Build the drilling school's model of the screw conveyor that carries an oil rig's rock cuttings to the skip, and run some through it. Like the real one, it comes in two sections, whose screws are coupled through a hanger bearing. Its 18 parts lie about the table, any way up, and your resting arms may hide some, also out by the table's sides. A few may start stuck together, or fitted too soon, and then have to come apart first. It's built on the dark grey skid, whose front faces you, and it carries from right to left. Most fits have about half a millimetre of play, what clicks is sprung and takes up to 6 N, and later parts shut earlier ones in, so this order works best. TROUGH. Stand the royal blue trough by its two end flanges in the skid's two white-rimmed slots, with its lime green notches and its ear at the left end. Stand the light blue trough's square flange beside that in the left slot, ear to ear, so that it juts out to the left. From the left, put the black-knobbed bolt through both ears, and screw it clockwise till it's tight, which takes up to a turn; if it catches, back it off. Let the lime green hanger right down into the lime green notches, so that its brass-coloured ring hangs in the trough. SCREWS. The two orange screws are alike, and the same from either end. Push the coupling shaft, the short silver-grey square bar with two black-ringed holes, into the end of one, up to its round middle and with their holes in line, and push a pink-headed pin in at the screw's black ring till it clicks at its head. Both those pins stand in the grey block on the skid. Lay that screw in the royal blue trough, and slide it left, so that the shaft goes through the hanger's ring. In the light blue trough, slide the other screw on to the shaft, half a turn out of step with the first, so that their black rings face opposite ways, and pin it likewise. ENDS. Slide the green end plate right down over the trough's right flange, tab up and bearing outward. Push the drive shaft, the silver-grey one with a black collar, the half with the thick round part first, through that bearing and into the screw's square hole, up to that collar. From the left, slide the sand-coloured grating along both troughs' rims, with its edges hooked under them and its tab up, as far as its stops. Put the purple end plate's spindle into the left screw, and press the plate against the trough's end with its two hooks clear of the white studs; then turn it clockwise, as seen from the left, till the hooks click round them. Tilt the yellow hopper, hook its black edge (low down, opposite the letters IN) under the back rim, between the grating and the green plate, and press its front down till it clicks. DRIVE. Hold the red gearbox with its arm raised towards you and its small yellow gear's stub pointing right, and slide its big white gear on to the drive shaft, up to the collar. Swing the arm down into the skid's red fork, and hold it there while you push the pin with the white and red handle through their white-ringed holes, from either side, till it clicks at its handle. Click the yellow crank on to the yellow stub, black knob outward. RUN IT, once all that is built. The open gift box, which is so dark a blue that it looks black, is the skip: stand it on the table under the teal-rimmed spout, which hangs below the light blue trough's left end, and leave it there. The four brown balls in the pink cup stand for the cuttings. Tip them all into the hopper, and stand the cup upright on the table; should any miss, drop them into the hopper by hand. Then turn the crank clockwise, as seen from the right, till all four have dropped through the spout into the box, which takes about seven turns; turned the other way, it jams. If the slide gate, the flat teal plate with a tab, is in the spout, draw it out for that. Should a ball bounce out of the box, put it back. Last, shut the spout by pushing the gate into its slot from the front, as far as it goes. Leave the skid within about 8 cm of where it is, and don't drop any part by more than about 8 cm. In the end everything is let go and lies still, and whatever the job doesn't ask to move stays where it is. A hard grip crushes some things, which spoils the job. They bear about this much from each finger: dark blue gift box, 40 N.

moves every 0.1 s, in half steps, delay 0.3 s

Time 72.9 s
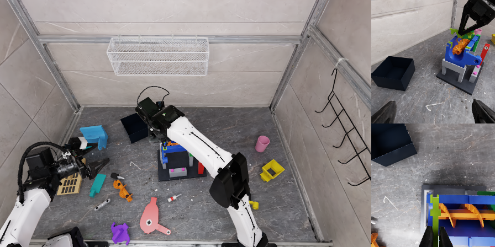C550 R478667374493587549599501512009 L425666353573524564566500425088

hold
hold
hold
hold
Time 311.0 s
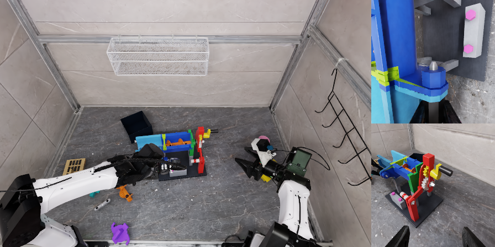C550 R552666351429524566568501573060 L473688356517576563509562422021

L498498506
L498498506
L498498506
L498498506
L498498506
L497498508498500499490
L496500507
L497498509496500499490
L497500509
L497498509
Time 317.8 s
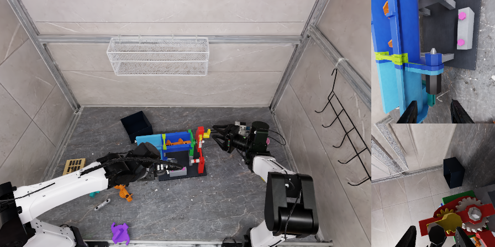C550 R530669381421518559503597474045 L471681350518578560509560420040

R501498503
hold
hold
hold
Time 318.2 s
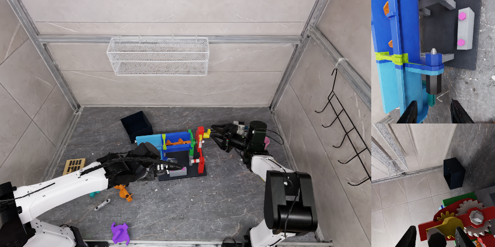C550 R529669382421518559503597474045 L471681350518577561509560420040

hold
R500500500500500500495
R500500500500500500495
R500500500500500500495
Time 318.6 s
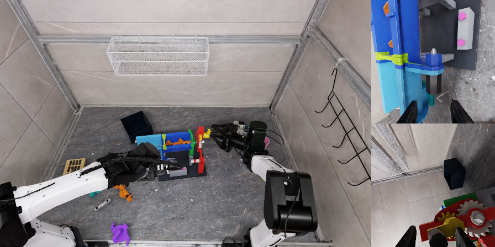C550 R529668382422518560502597475045 L471681350518577561509560420040

R500500500500500500495
R500500500500500500495
R500500500500500500495
R500500500500500500495
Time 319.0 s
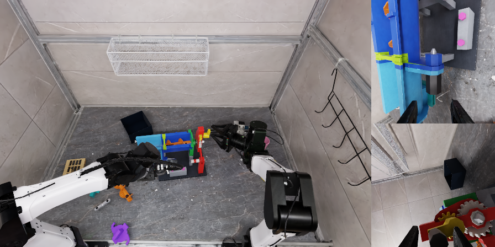C550 R529668382422517560502597475039 L471681350518578560509560420040

R500500500500500500495
R500500500500500500495
R500500500500500500495
R500500500500500500495
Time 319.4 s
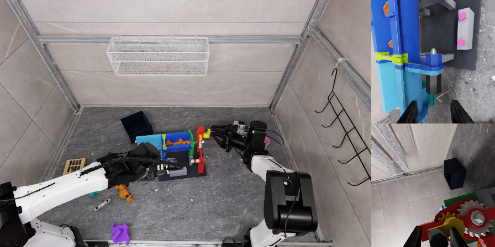C550 R529668382422517560502597475032 L471681350518578560509560420040

R500500500500500500495
R500500500500500500495
R500500500500500500495
R500500500500500500495
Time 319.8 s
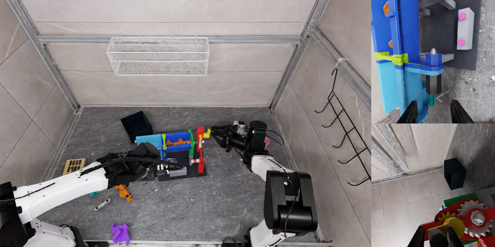C550 R529668382422517560502597475026 L471681350518578560509560420040

R500500500500500500495
R500500500500500500495
R500500500500500500495
R500500500500500500495
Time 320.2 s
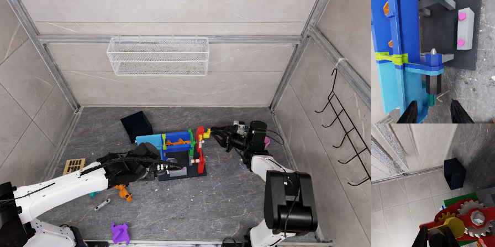C550 R529668382422517560502597475019 L471681350518578560509560420040

R500500500500500500495
R500500500500500500495
R500500500500500500508
hold
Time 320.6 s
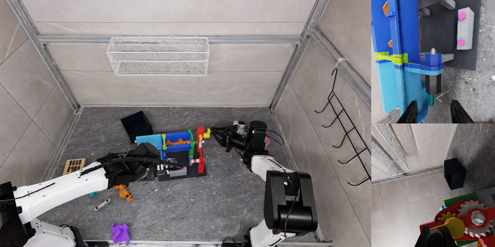C550 R529668382422517560502597475016 L471681350518578560509560420040

hold
hold
R501502492 L475510485494494498500
R501500485 L450522472487488494500
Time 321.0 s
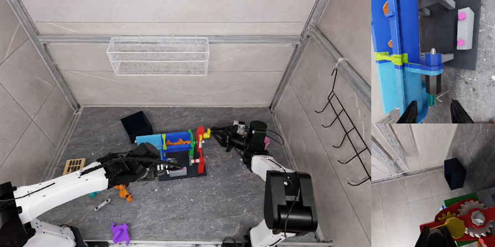C550 R529668382422517560502597475016 L471681350518578560509560420040

R503502478 L429530461480482489500
R503502478 L442510472485482489500
R503506473 L442506472484480486500
R501512471 L440514465481480487500
R503516467 L423528455477476488500
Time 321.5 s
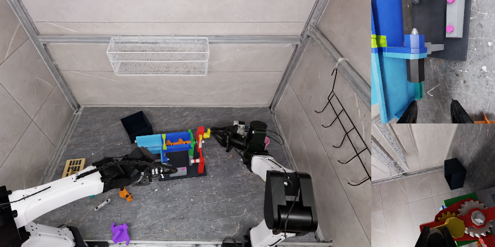C550 R529668382422517560502597475016 L464686346516581556513555417040

R502516469 L439520462480482491500
R501520471 L441520463480482489500
R501524473 L439522462479480488500
R501530473 L423530453475478487500
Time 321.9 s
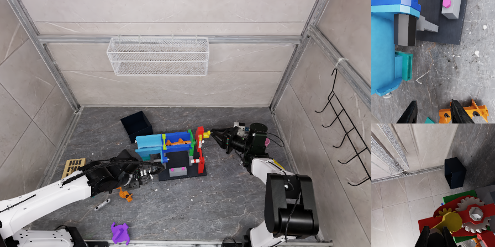C550 R529669380422516560502597477016 L454689342515585551523547415040

R500528475495496502500 L443520462480482489500
R501524477493496502500 L445522458480484489500
R501522479491496501500 L443524455479484488500
R500520481491498501500 L426532449474480489500
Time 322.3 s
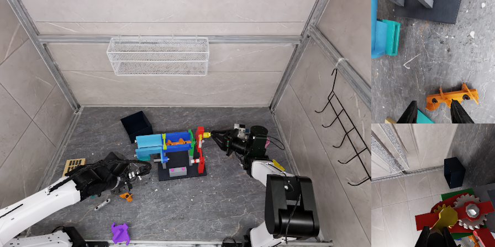C550 R529670378422516561502598478016 L444693338515588545534538414040

R500520481491498501500 L445522456478486490500
R500520481491498501500 L448524455478488490500
R499518485493498502500 L447526450476488490500
R499512489 L432534445474486489500
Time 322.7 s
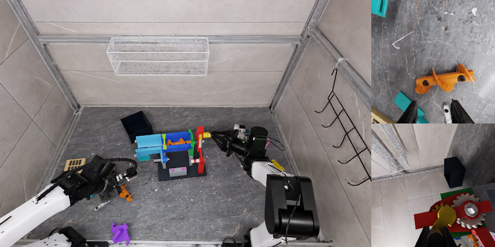C550 R529670378422515560502598478016 L434697333515591539545529416040

R500504494 L433532441474488489500
R499496497 L444530443474492489500
R500494500 L460522450478498490500
R500492500 L471518454480500489500
